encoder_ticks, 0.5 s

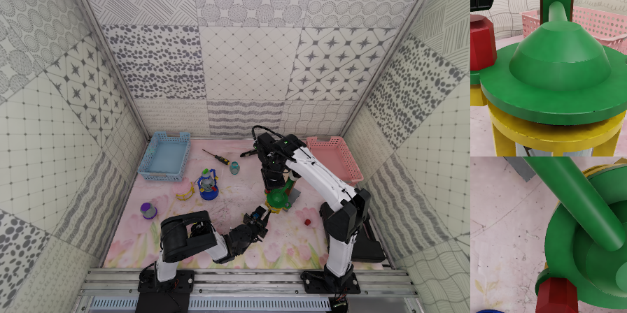R joints 38 111 116 -90 0 118, 301 -76 205, 7 6 -100, -99 -15 -7, 34. L joints -71 111 31 75 -30 -1, 228 -73 120, 77 -64 -8, -64 -77 0, 21. Camera -112 59 886, 63 0 -77, 1 -100 1
2475,3311,3371,1029,2051,3391,34,1246,3305,2403,2897,1704,2039,21

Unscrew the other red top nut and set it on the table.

2472,3342,3354,1025,2054,3393,34,1262,3322,2439,2867,1724,2042,22
